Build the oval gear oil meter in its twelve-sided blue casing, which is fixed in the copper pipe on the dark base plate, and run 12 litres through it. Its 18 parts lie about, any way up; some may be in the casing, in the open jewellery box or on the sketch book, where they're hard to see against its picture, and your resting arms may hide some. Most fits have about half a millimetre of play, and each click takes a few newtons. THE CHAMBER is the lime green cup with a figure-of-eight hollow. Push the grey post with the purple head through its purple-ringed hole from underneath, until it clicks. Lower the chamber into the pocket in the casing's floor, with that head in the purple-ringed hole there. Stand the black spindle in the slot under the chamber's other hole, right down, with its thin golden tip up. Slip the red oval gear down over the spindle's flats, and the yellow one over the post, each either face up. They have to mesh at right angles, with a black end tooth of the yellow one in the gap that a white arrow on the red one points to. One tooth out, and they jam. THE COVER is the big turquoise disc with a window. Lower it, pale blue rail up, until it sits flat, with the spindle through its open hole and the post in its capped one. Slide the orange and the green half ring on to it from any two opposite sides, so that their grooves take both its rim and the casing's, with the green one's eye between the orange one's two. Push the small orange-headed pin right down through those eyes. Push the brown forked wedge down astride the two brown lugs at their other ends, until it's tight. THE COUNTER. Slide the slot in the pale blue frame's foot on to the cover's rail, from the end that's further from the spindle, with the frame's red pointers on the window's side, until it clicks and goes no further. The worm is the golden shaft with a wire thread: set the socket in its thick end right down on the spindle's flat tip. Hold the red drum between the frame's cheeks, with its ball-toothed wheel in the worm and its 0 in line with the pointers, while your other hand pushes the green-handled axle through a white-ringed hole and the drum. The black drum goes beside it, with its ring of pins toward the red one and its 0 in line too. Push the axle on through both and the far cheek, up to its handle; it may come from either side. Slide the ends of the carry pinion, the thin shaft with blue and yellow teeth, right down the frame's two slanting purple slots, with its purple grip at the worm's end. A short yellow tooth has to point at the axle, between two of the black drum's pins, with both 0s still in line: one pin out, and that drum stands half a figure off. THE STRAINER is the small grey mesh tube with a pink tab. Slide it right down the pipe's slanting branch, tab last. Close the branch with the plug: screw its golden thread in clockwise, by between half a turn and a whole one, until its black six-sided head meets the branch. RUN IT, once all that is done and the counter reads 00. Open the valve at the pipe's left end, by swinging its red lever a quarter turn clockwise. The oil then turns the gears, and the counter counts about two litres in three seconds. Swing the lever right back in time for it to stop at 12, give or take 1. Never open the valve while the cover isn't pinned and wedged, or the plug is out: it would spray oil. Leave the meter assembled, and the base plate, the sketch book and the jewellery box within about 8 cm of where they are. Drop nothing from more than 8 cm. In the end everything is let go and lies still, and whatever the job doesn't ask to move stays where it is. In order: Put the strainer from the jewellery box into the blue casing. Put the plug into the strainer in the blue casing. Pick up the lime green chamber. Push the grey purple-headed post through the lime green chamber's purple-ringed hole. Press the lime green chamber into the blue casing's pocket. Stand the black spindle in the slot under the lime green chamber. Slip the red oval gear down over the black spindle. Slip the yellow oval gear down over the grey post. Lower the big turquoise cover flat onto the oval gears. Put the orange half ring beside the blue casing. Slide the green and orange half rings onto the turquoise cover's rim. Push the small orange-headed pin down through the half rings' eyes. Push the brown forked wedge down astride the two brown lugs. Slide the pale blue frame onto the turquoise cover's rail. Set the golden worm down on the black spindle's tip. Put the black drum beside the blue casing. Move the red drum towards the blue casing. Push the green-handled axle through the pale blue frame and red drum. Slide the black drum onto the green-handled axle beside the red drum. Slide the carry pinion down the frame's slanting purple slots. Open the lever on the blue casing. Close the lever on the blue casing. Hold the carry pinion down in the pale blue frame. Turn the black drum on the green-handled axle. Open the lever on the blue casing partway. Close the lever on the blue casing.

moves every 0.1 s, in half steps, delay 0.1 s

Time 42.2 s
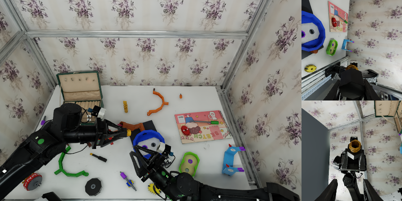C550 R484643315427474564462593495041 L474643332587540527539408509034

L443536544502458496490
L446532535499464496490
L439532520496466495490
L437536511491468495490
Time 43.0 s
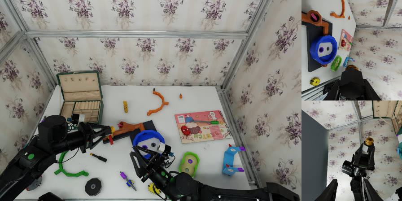C550 R484644315427476564464593494041 L455652338574540553531408526034

L448580498459484496490
L458586502453488496490
L469594522446490496490
L483598534444492496490
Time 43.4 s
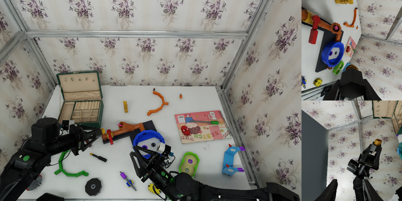C550 R484644315427476564464593494041 L445659340568547556525413542034

L497578522455498495490
L508554529463500496490
L516530540471500495490
L521528552471500495490
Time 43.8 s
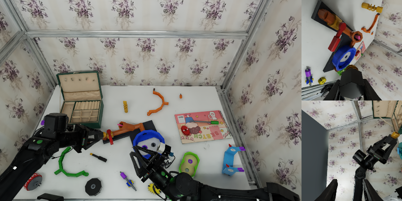C550 R484644315427476564464593494041 L444673347566561545524427564034

L524538557469498496490
L529538553469500496490
L529530553472500497490
L527522537478500497490
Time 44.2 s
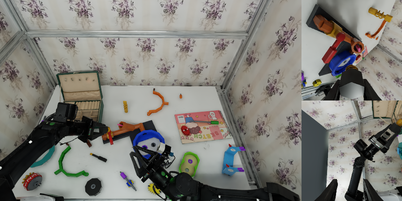C550 R484644315427476564464593494041 L447678358565567536523437574034

L521520524480500498490
L520522515480500498490
L520522515480500498490
L517524512482500499490
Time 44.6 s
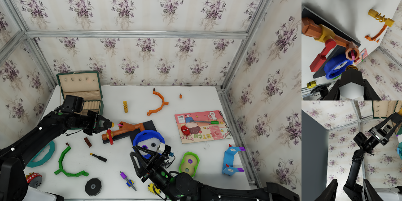C550 R484644315427476564464593494041 L450680365565569532523442578034

L515522506482500499490
L510518500486500498490
L509518498486500498490
L509520498484500500490
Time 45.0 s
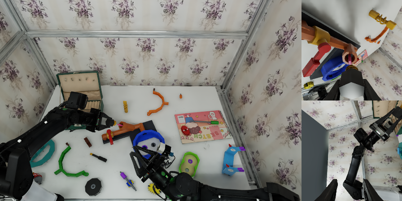C550 R484644315427476564464593494041 L452681368565570530523445580034

L512520503484500500490
L512520503484500500490
L509520495486500498490
L505518491487500500490
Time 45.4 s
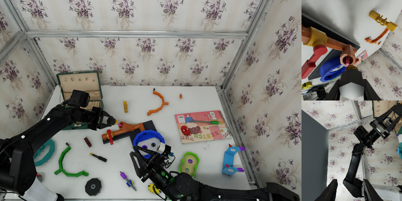C550 R484644315427476564464593494041 L453682370565571528523446581034

L504518489489500499490
L504516489489500499490
L504516489489500499490
L504516489489500499490
L504514489492500499490
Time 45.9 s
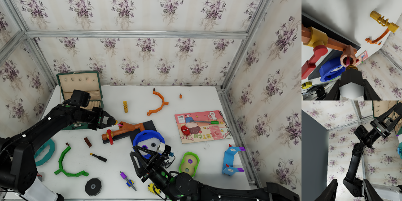C550 R484644315427476564464593494041 L453683370565571527523448582034

L504508492494502499490
L502504493
L502504496
hold
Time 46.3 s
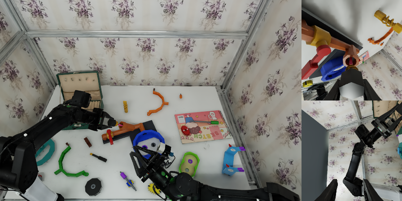C550 R484644315427476564464593494041 L454684369565572525523450584034

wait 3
L503504500
L508506501
L507506502
L505504503
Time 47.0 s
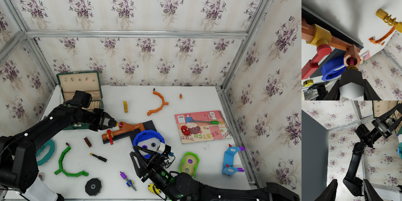C550 R484644315427476564464593494041 L454684368565572524524451584034

L499502506
L499500506
L499500506
L499500506
L499500506
L498502504
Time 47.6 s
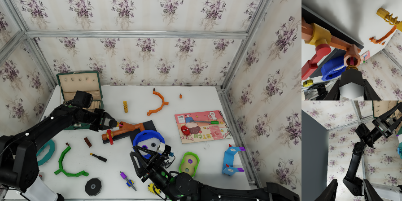C550 R484644315427476564464593494041 L455684369566572524524451584034

hold
L497504500
L497504500
L497504500
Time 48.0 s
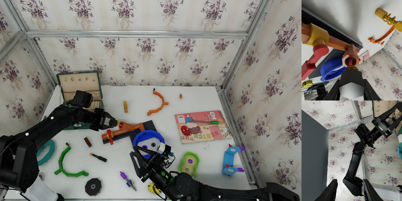C550 R484644315427476564464593494041 L455684369566571524523450583034

L499504498
L499504498
L499504498
L499504498
L499504498
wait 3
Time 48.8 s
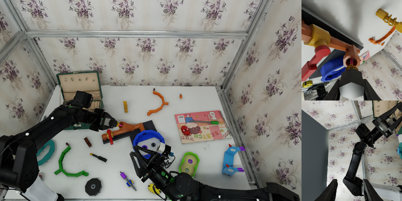C550 R484644315427476564464593494041 L455685369565572524523450584034

hold
L501500502
L504502502
L504504502
L504504502
L504506502
L504506502
L508510504
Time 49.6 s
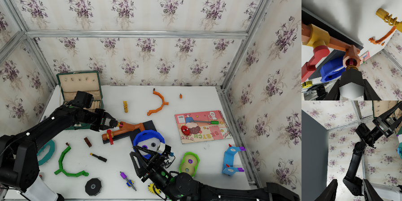C550 R484644315427476564464593494041 L455685369565572524523450584034

L511512504
L511512507
L511512507
L511510507
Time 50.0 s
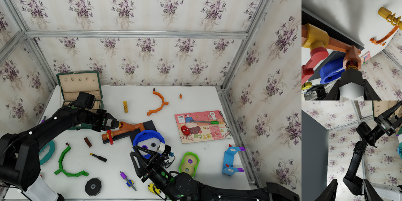C550 R484644315427476564464593494041 L457687369565572524524451584034

L507508505
L504504505
hold
hold
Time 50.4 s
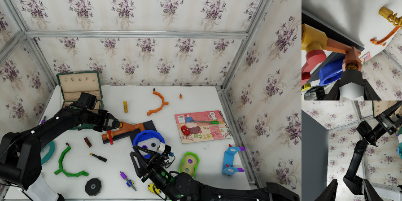C550 R484644315427476564464593494041 L458688370565572524524451584034

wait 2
L501502502
L503502500501500502490
L503502500
L504504502
L504504502
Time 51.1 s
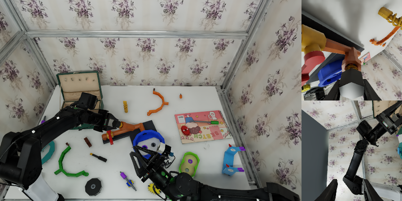C550 R484644315427476564464593494041 L458688370565572525524450583034

L504506502
L506504501
L506504501
L504506502
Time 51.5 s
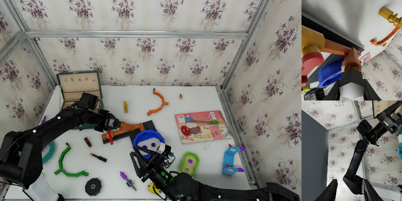C550 R484644315427476564464593494041 L459689371565572525524450583034

L506506501
L506506501
L507506502
L504506502
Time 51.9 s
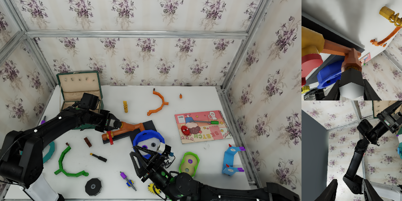C550 R484644315427476564464593494041 L460690371565572525524450583034

L504506502
L504506502
L506506501
L504504502
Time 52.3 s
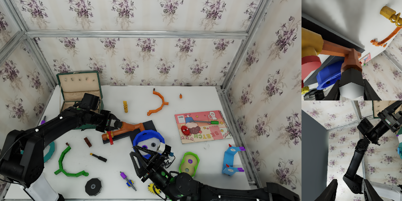C550 R484644315427476564464593494041 L460691371565572524524450584034

L503504500
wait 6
L500500500
hold
hold
hold
L502504499503504500490
L502508496504506502490
L502508496511512504490
L502508496515516506490
L503508498520524510490
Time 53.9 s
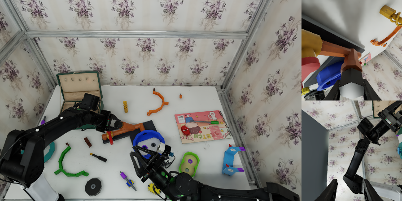C550 R484644315427476564464593494041 L460691371565572525525449582034

L503508498524528511490
L503508498530534512490
L503508498534538514490
L503508498538542516490
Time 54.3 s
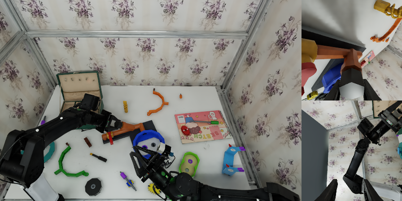C550 R484644315427476564464593494041 L460691371565572525536442573034

L503508498540544515490
L503508498541544516490
L503508498541544516490
L503506498542544515490
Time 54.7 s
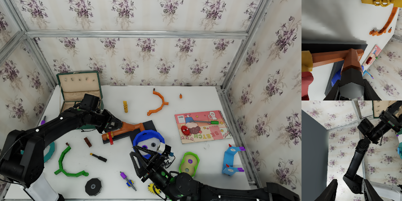C550 R484644315427476564464593494041 L460691371565572525552434554034

L503506498542546515490
L503506498542546515490
L503506498544546517490
L503506498541546516490
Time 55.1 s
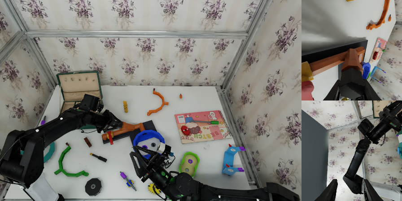C550 R484644315427476564464593494041 L460691371565571526565430529034

L502506499542546515490
L502506499541544516490
L502506499541544516490
L502506499542544515490
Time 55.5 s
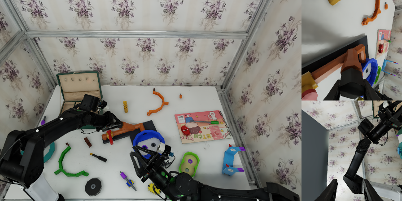C550 R484644315427476564464593494041 L461691371566571526573432502034

L502506499542544515490
L502506499542544515490
L500506500542546515490
L500506500542546515490
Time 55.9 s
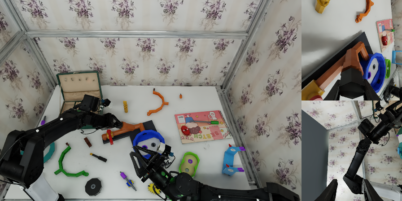C550 R484644315427476564464593494041 L461691371566570526575438476034

L502506499541546516490
L502506499541544516490
L502506499541544516490
L500506500530534512490
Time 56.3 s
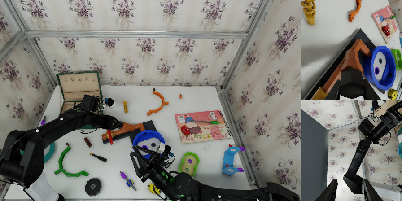C550 R484644315427476564464593494041 L461691371566570526572451450034

L500506500519522508490
L502506499511514504490
L500506500504508502490
L500506500503506500490
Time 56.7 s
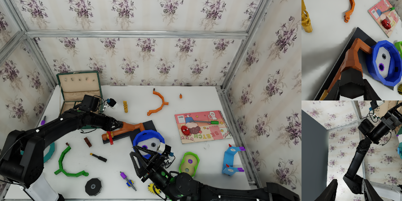C550 R484644315427476564464593494041 L461691371566570526568459439034

L502506499
L502506499
L500506500
L500506500
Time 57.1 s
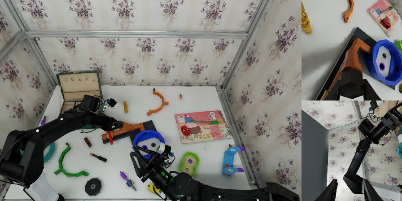C550 R484644315427476564464593494041 L461691371566570526567460437034

L502506499510512503490
L502506499519524508490
L502506499529532511490
L502506499533538513490
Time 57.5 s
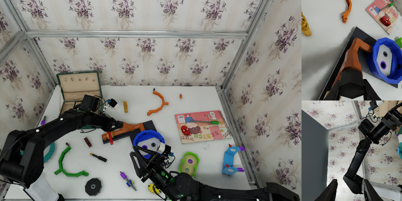C550 R484644315427476564464593494041 L461691371567570526564465431034

L502506499535540513490
L502506499537540514490
L502506499537542514490
L502506499537542514490
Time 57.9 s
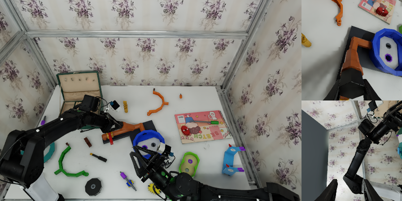C550 R484644315427476564464593494041 L461691371567570526551482416034

L502506499537542514490
L502506499535542513490
L502506499535542513490
L502506499535542513490
